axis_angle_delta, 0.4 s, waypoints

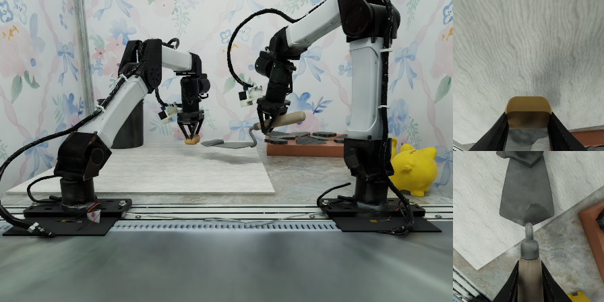R 306 -128 132, 17 18 -97, 83 -56 5, 27. L 446 115 82, 2 -2 -100, 97 -22 3, 51. Camera -598 2 275, 97 -1 -23, -1 -100 0

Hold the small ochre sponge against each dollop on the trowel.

right position: -4.1 -7.1 -1.0; rotation: -0.02 -0.14 -0.99 14.9; gripper: 1.6
left position: -1.2 0.5 -4.6; rotation: -0.02 0.39 -0.92 0.6; gripper: 4.0
